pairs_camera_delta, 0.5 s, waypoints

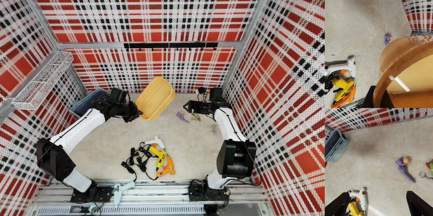R 170 -3 846, -55 -2 84, 83 9 55, 86. L -126 33 804, 59 16 79, 59 -76 -29, 5. Camera 881, 0 -64 -77

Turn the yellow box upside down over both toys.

R: position x=-54 y=-20 z=-91 rotation rx=+17.6 ry=-12.4 rz=+19.1 grip=+1 | L: position x=+0 y=+0 z=+0 rotation rx=+0.0 ry=+0.1 rz=+0.0 grip=-5
